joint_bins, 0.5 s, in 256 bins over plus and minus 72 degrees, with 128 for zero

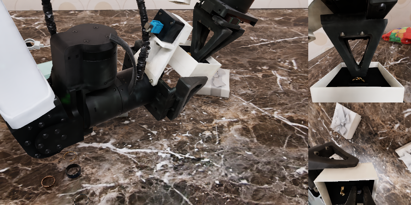R joints 28 107 88 -66 -28 -10, 288 -62 132, -15 46 -88, 60 -66 -45, 10. L joints -53 108 28 73 -2 12, 274 -41 111, 64 -76 -12, -76 -61 -22, 69. Camera -146 9 397, 76 0 -65, 0 -100 -1

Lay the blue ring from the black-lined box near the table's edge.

126 127 134 119 128 125 0 128 128 128 128 128 128 174
